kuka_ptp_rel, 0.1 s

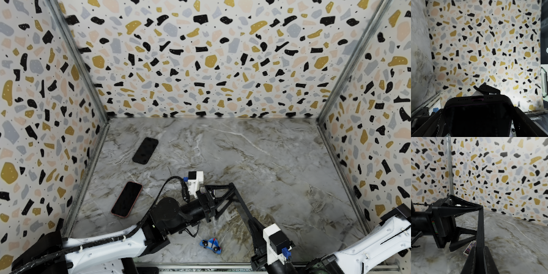R joints 116 52 35 11 90 2, 71 -69 312, 91 41 1, 41 -91 8, 9. L joints -59 62 23 45 7 -89, 167 -16 279, 41 -91 11, -8 8 99, 74. Camera -138 62 889, 65 -1 -76, 0 -100 1

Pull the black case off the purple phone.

R: PTP_REL {A1 -0.01, A2 0.18, A3 0.27, A4 -0.85, A5 0.11, A6 0.80}
R: GRIP(0.0)
L: PTP_REL {A1 0.05, A2 -0.03, A3 0.00, A4 -0.06, A5 0.06, A6 0.00}
L: GRIP(64.1)
